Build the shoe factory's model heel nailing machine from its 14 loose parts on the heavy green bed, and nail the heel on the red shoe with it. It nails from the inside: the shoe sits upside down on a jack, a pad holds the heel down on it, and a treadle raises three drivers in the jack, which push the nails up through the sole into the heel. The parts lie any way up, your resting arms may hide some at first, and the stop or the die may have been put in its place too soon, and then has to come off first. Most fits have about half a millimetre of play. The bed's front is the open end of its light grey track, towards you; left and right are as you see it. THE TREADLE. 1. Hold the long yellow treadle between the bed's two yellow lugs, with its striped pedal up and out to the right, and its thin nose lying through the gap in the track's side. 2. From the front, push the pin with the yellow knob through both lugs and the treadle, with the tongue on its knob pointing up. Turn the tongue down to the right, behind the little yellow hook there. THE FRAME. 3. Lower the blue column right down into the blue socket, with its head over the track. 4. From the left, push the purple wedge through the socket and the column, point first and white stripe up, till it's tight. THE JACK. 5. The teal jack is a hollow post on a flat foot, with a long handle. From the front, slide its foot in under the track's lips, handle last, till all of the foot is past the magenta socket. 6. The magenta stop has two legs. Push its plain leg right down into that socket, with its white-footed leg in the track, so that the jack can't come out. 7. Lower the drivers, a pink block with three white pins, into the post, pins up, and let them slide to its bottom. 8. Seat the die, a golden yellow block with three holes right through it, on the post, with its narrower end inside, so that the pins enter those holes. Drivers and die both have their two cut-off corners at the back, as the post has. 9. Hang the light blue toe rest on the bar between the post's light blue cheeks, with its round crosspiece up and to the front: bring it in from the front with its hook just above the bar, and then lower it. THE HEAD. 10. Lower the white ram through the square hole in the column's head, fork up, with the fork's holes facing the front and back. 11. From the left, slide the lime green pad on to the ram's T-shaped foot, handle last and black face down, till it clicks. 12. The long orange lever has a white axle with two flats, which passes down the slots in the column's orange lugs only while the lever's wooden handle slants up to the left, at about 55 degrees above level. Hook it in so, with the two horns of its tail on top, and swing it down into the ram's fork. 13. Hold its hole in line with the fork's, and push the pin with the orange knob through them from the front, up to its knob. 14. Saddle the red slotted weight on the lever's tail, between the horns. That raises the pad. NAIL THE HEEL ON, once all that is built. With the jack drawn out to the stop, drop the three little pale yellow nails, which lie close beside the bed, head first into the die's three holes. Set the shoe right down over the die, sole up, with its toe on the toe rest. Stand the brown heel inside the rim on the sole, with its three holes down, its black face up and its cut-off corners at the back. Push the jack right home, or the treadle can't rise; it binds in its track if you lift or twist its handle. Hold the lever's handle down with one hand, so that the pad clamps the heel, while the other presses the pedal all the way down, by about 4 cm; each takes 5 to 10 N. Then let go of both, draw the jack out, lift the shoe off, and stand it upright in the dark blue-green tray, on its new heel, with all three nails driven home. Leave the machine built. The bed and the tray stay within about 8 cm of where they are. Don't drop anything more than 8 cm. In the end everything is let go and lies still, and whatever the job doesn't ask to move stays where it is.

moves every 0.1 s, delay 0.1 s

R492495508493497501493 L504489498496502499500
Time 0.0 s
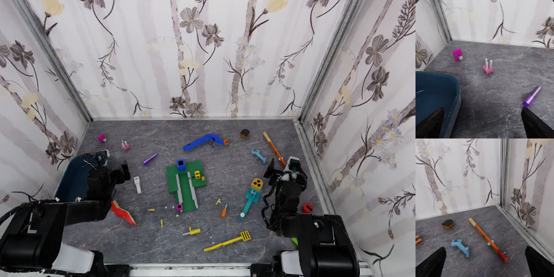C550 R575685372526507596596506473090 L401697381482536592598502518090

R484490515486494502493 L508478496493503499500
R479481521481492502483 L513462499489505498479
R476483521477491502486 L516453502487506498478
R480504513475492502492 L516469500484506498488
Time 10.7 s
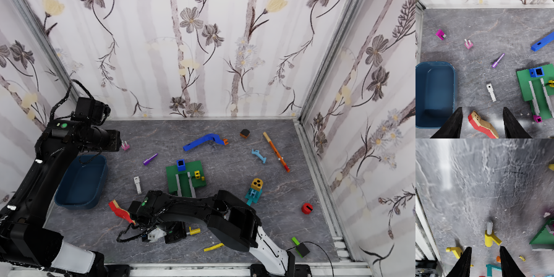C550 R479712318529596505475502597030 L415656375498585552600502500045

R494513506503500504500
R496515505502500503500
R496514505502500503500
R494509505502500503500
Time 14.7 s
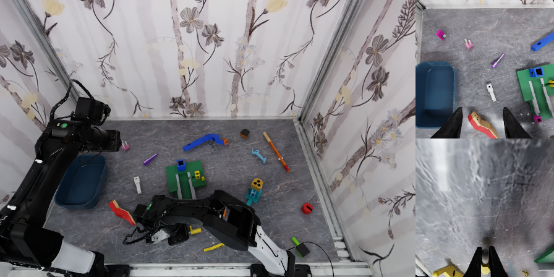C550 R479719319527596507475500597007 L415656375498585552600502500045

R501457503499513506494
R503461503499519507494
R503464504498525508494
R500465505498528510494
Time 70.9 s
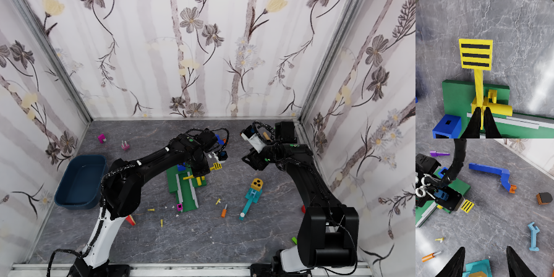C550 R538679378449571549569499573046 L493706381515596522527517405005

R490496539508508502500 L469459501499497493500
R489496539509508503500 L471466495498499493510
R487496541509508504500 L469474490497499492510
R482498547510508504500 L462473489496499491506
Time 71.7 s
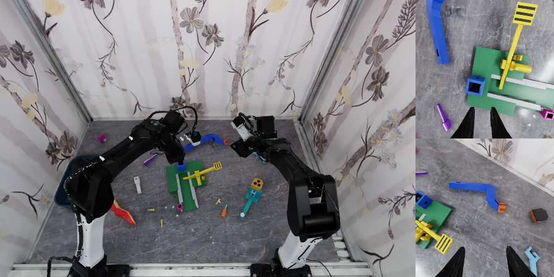C550 R529685398453566558577498564046 L471691385524594523541512410018

R483498535509506505500 L474474491501499490500
R484499534509506505500 L473474491502499489510
R483498535510506505500 L473476487502499488510
R478502540510506506500 L467476483502499487505
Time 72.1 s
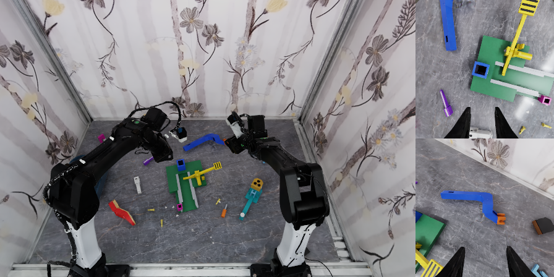C550 R524690407454563562580499560046 L460686384530592524547508412028

R482501531509505505500 L475477488503499489500
R485502528508505504500 L476476486505499489509
R487500527509504504500 L476479483505500488509
R485503531509504504500 L470480478504499487506
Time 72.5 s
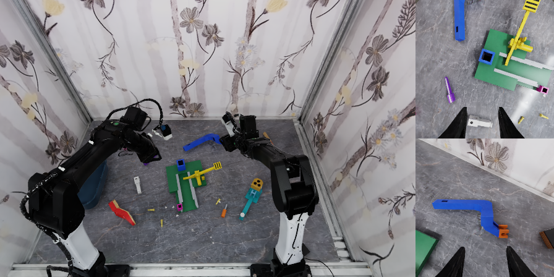C550 R519696414454561565582500558046 L449681381535589527553505415036

R487502524508503504500 L476481484505499489500
R489502520507502503500 L479481482507500488500
R490500519507502503500 L480484477507500487500
R490499520508502502500 L477486474507500487500
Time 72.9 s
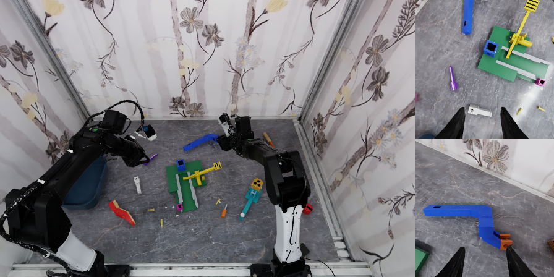C550 R516701419454560566583501556046 L439678376541585532558503419039

R491500518507502502500 L480484480508499488500
R493496512506501502500 L488486482508501489500
R495491511506501502500 L493490482507502490500
R496487510507501502500 L494492482507502491500
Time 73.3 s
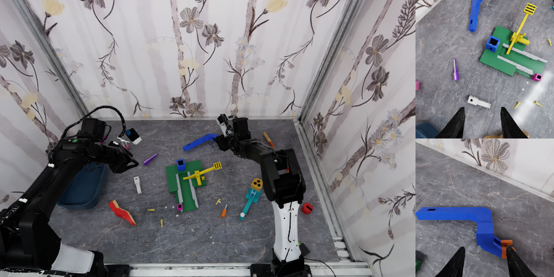C550 R514705421455559566583501556046 L430675371546580539563501423039

R496487509507501502500 L496492484507502492500
R496489508506501502500 L498491487507502493500
R497490507505501502500 L499492489506503494500
R497492506505501501500 L499494489506503494500
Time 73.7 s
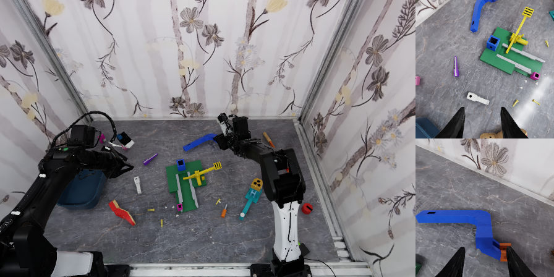C550 R514703423454557568583500556046 L427674367548577543565501424039

R497494504504501501500 L499495489505503494500
R498497503 L500495488505502495500
L501493490505503495500
R501502500 L503494491505503496500
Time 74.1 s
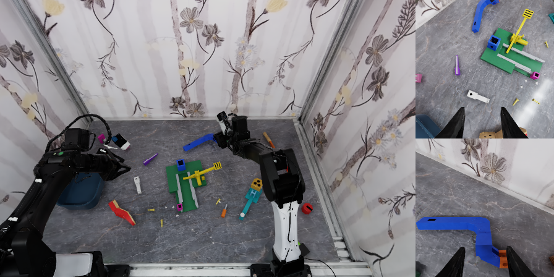C550 R513701424454554571583498555046 L424674366549575545567501425039

R502504499 L504495493504504496500
R501503498 L505496493503504496500
R501503498 L505496494503504496500
R501503499 L505496494503503497500
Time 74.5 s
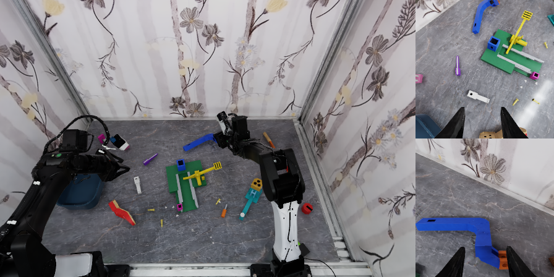C550 R513701424454554571583498555046 L424674365550574546566501425039

R501503499 L505497494503503497500
R501503498 L504497495503503497500
R501503499 L503497498502502498500
R501503499 L502498499
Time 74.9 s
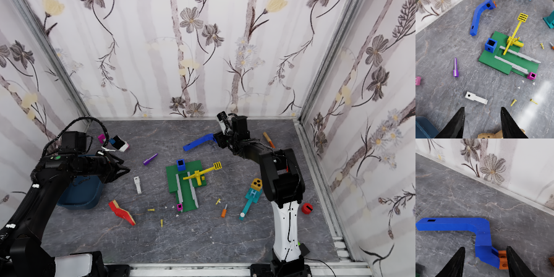C550 R513701424454554571583498555046 L425673364552572546565501424039

R501502499
R501502499
R501502499
R501502498
R501502499
R500502498
R500502499
R500502499
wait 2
R497508503
R493516507498500500500
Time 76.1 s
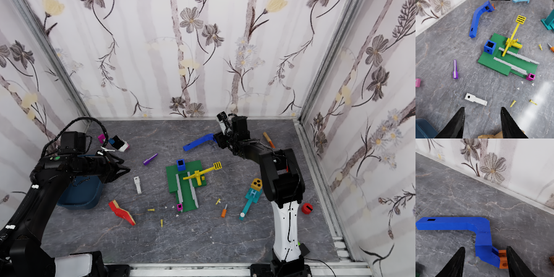C550 R513702424454554571583498555046 L425673364553571546564501423039

R491520510
R489514514
R488501515503499501500
R489491516506499502500
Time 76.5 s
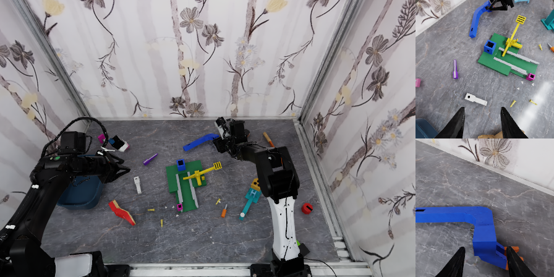C550 R512713424455559567583501555046 L425673364553571546564501423039

R491486514506500502500
R492488513506500502500
R491489513505500502500
R491490514506500501500
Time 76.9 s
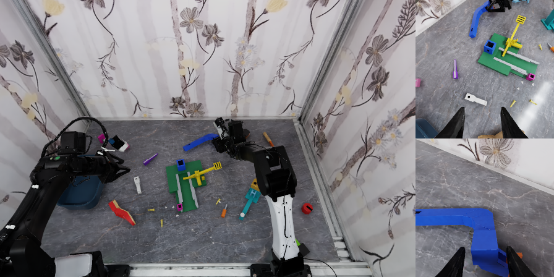C550 R511714426455559567583501555046 L425673364553571546564501423039

R491490513506500501500
R492489512506500501500
R492487512506500502500
R492487512505499502500
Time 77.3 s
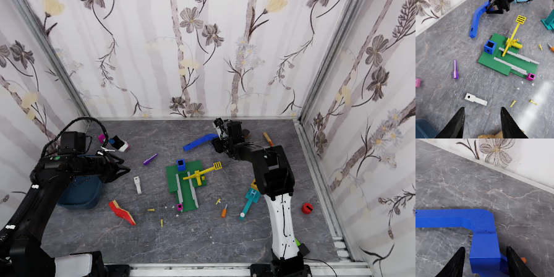C550 R511716427455559567584501555046 L425673364553571546564501423039

R492487511505499502500
R493486510505499502500
R493486509505499502500
R493485509505499502500
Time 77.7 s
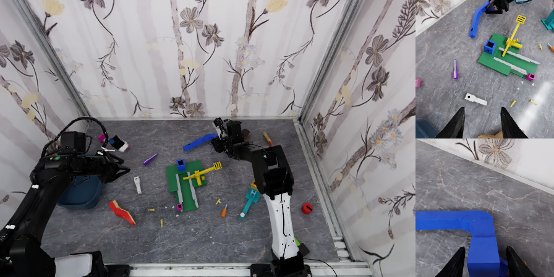C550 R510717428455559567584500555046 L425673364553571546564501424039

R493485508505499502500
R493485508505499502500
R494487507504499501500
R495491505503500501500
R497495502
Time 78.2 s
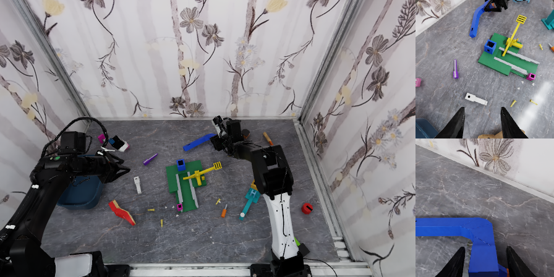C550 R509714430454556569583499555046 L425673364553571546565501424039

hold
hold
R502502500
R502502500
R502502500
R502502499
R502502500
R501502499
R501502500
R501502499
R501502499
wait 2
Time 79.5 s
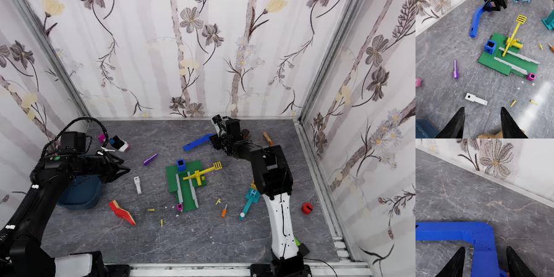C550 R508713430454555570583499555046 L425673364553571546565501424039

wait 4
R500501499500499500460
R500501499500499500460
R500500500500500500474
R500500500500499500475
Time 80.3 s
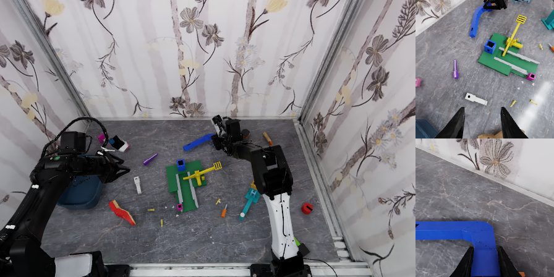C550 R508713430454555570583499555026 L425673364553571546565501424039

R500500500500499500475
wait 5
R499491499
R499482499
R495468497502498498490
R491454496505497495490
R484445492510496490490
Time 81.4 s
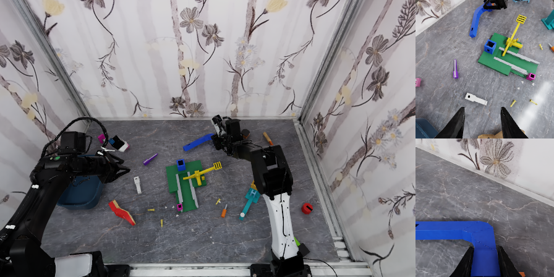C550 R508713430454556569583499555026 L425673364553571546565501424039

R477437491516494486490
R471432490522493484490
R472432491525494484490
R477436490526495484490
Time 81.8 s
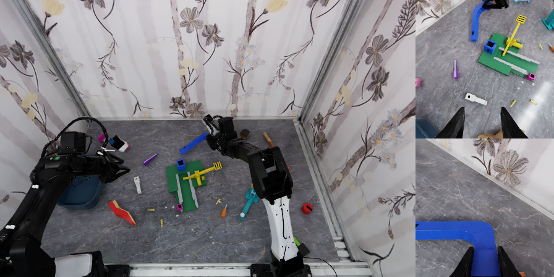C550 R501706426456557569577484562026 L425673364553571546565501424039

R481438491527497484490
R482437491528497484490
R481432491530498485490
R480432488530498485490
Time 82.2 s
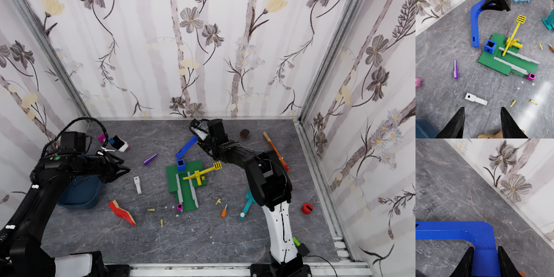C550 R493699420459553574566460564026 L425673364553571546565501424039

R481432486530498485490
R483432484530499485490
R485432483530500485490
R486431481530501486490
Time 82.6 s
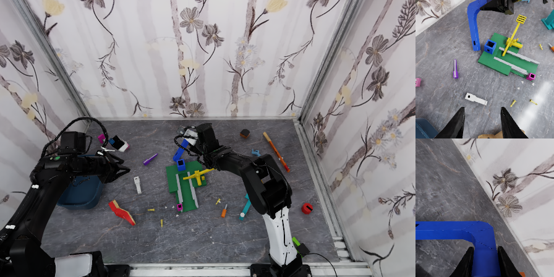C550 R484692414461545580550437560026 L425673364553571546565501424039

R487431479530502486490
R489429476531503487490
R491427474531504488490
R493427472531505488490
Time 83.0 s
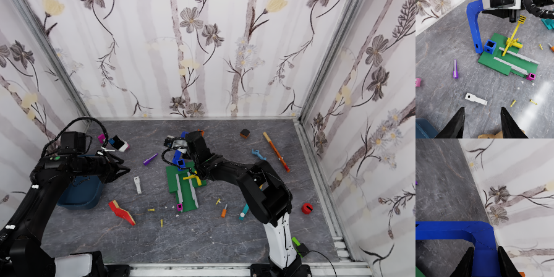C550 R477686405463537585532419549026 L425673364553571546565501424039

R495426470531506489490
R497430466530506489490
R500434463529507489490
R504444472522506493490
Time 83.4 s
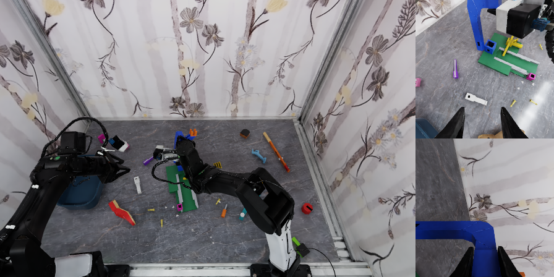C550 R472676396467522592515405528026 L425673364553571546565501424039

R505451468519507493490
R506456466518507492490
R507461466516507493490
R508467476515507497490
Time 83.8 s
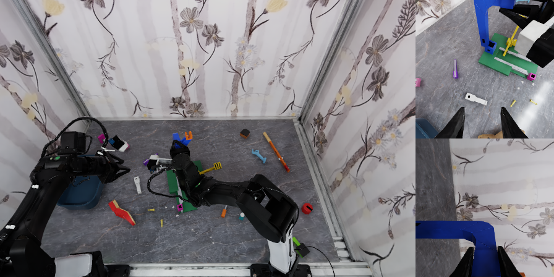C550 R470671385469512594501401514026 L425673364553571546565501424039

R513473486513508501490
R515476491511508503490
R513477493510508505490
R509480495508506506490
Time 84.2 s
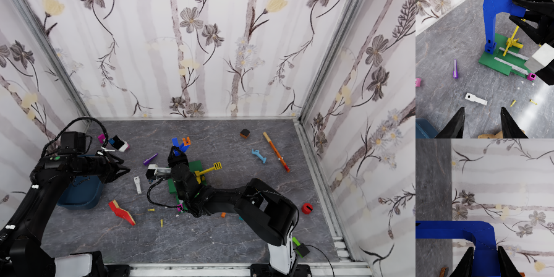C550 R470671380471508596493400506026 L425673364553571546565501424039

R507482497507505507490
R507487498506505507490
R506491499505504506490
R506492499504504506490
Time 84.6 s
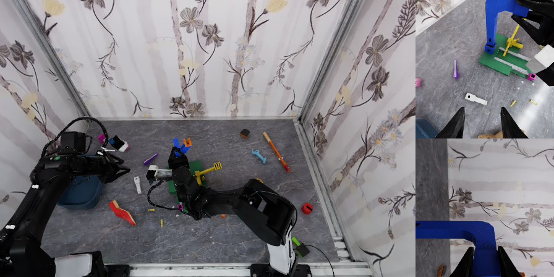C550 R471672379473505596494400503026 L425673364553571546565501424039

R505489499504504506490
R505488499504504506490
R505487499503503505490
R505487499503503505490
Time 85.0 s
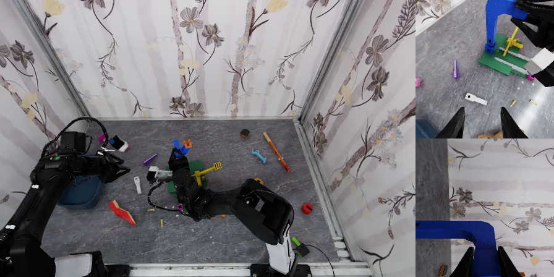C550 R471673379473504596494400502026 L425673364553571546565501424039

R506487500503503505490
R505487499503503505490
R505487500503503505490
R504488500502502504490
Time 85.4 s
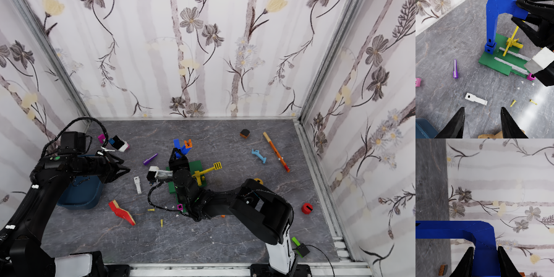C550 R471672379474502597496400501026 L425673364553571546565501424039

R502490499502501503490
R501492499
R500493499
R500495499
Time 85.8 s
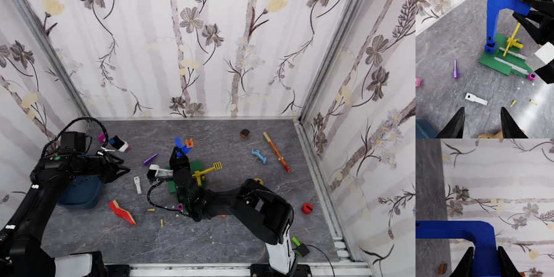C550 R472671379476500597498400500026 L425673364553571546565501424039

R500496499
R500496499
R500496499
R500496499
R500497499
hold
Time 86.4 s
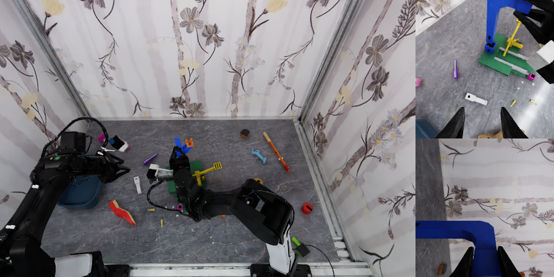C550 R472670379476500597499400499026 L425673364553571546565501424039

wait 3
R499504499
R499506498499500500490
R499507498
R499507498
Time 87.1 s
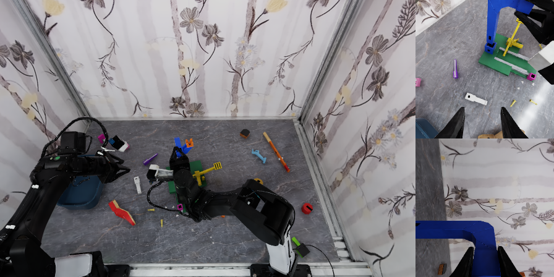C550 R472670379476500597498400499026 L425673364553571546565501424039

R500506499
R500506500
R500506501
R501506501
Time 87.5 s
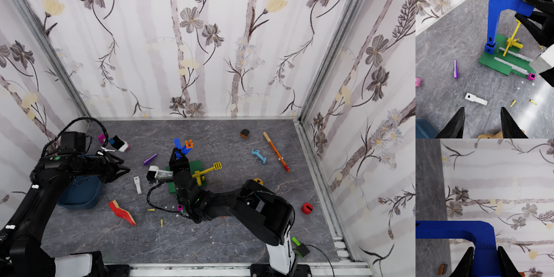C550 R472670378475500597498400499026 L425673364553571546565501424039

R500507501
R500508501
R500508501
R500509501
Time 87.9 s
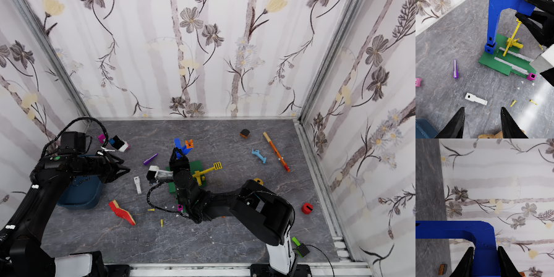C550 R472670378476499597499400499026 L425673364553571546565501424039

R499510501
R499511501
R499511501
R499510501
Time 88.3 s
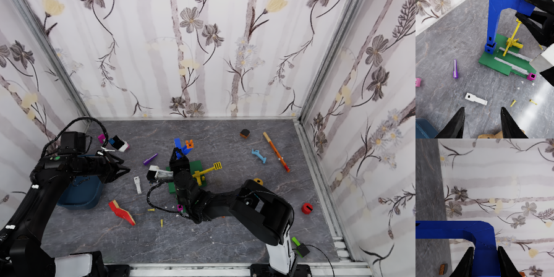C550 R472671378476499597500400499026 L425673364553571546565501424039

R500506501
R500503501
R500501501
R500502500
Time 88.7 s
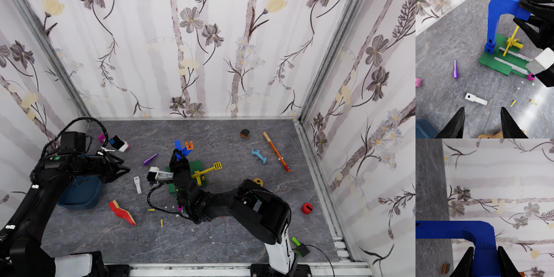C550 R472673378476500597499400500026 L425673364553571546565501424039

R500503500
R500503500
R500502500
hold
